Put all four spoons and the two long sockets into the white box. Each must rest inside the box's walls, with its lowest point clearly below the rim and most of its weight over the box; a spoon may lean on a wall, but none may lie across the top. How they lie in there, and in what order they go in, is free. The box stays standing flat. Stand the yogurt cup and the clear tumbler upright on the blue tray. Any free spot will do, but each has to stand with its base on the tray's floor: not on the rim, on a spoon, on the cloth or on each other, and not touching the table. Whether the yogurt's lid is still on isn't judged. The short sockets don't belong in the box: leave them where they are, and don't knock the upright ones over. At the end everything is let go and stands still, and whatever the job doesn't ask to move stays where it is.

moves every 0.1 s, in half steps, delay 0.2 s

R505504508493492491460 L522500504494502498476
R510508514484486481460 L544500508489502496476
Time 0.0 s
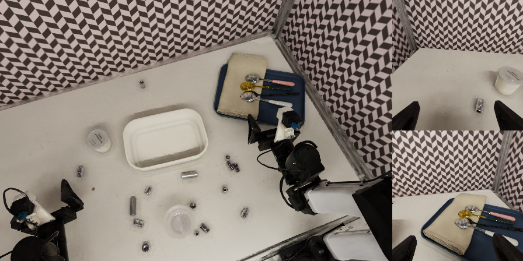C567 R552659334473508596596505526090 L406665281459520589590497543090

R510506519481480476460 L569498511482504496488
R501500520481476476476 L576492513479500494500
R496514516476472474487 L572496512477496494500
R496526511472472472500 L569502511473494492500
R497524509474472473500 L566512505469492493500
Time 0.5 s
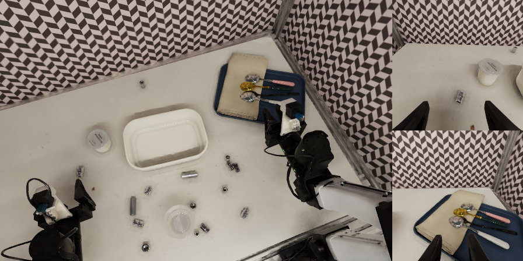C567 R556659338468520593594497533028 L422664284466529590593498536067

R497518507476472474500 L565512503467492492500
R497516507476472474500 L566508501469492493500
R499510508477474475500 L566504501470492493500
R501508509477474475500 L566504499470492493500
R502510507477474475500 L568506502470492493500
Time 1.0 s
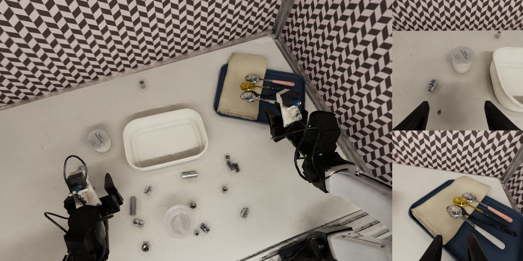C567 R558663341461539583588489546028 L440665287471546584595500533067

R504516506476474474500 L568512502468492494500
R505524504474474473500 L566518499467494496500
R506528502471474474500 L569514498467494496500
R506526502473474475500 L569512498469494497500
R506524502473474475500 L569508498469494497500
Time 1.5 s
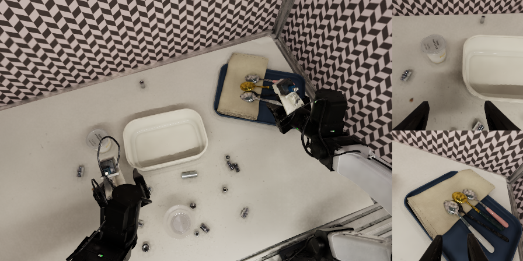C567 R560663345459555573579482558028 L458664290476561576595500530067

R508522501473474475500 L569510498469494497500
R508522501472474477500 L569510498469494497500
R509520499472476477500 L570510496471496498500
R510522497472476477500 L572516495469498497500
R510522495472476477500 L573520493469500497500
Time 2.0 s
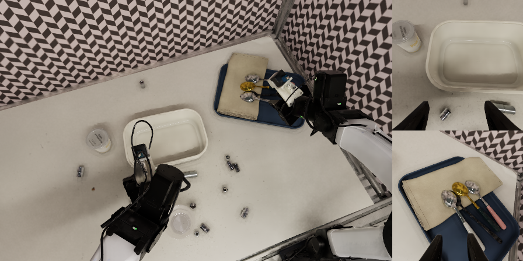C567 R563665349461570560568479570028 L476665294479573565596501529067

R514522497470476476500 L575522494470500495500
R516522497471478474500 L571534492463500495500
R518522496470478472500 L571542492460502494500
R520522492471478474500 L564548490460502494500
R521522495466476470500 L541552481462502494500
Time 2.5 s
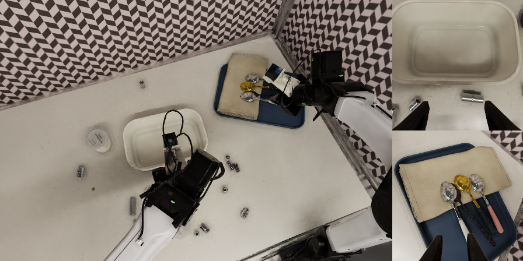C567 R564667353465583543554480582028 L494669297486585551596500526067

R523524496463474467500 L522550476465504496500
R525526496460472464500 L508542478471502498500
R528528489459470461500 L506534483477502498500
R524526475464478472500 L504520489485502501500
R519524471466478472500 L499514491487500500500
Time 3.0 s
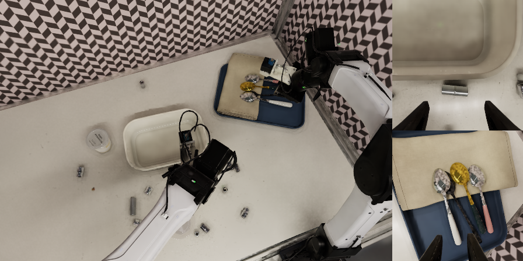C567 R569668360476593528540483590028 L500677295490592537597501524067

R516520470465478474500 L498510495489500500500
R513516481467478475500 L495510496491500501500
R509518476473484481500 L493510497492500504500
R511518470470486483500 L491510497492498504500
R511516470470484483500 L490508498492498504500
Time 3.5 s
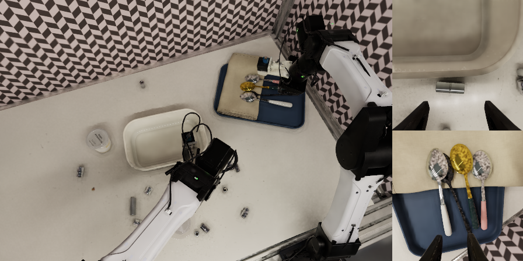C567 R572670362488598516527488595028 L501678295492594534597500523067

R511514483471484481500 L490508498494498504500
R510518478471484481500 L490506498494498504500
R507516469471488485500 L490506498494498504500
R506514462476490489500 L490506498494498504500
R504508461481494493500 L490506498494498504500
